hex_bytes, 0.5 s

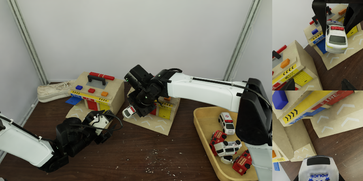R 1 516 528, -28 84 46, 59 53 -61, 39. L -110 526 474, 54 16 83, 66 53 -54, 65. Camera 669, 0 63 78, 100 0 0

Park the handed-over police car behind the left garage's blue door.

76979D85F81F7F9777FFF8438B87E17FB86F886416
